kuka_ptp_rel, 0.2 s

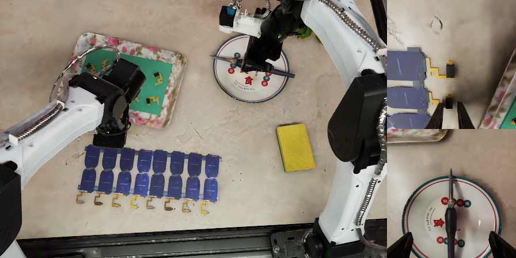R joints 5 126 109 -65 -18 -63, 452 -211 95, 10 32 -94, 93 -36 -2, 92. L joints -33 116 77 -55 -6 -113, 301 128 18, 1 13 -99, 98 -18 -1, 21. Camera 92 -29 750, 27 -4 -96, -11 -99 2

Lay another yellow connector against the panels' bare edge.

R: GRIP(92.2)
L: PTP_REL {A1 0.00, A2 -0.62, A3 0.82, A4 -1.45, A5 0.00, A6 0.01}
L: GRIP(21.2)
